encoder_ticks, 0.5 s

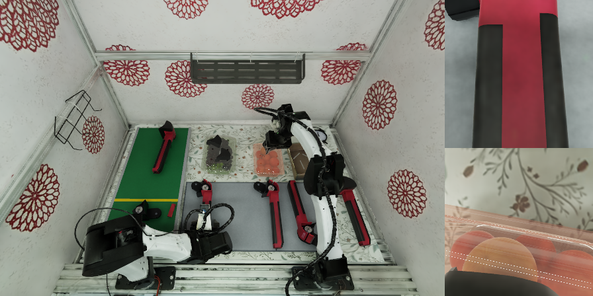R joints 9 140 133 -69 -12 7, 527 -192 96, 25 22 -94, 8 -98 -21, 56. L joints -74 87 27 -9 -48 -63, 189 102 31, 79 -3 -61, -3 -100 0, 56. Camera -133 32 892, 63 1 -77, 0 -100 -1
2148,3642,3565,1262,1916,2130,56,1209,3038,2351,1948,1498,1327,56

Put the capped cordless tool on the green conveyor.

2148,3642,3565,1262,1916,2130,15,1206,3045,2359,1934,1492,1318,0
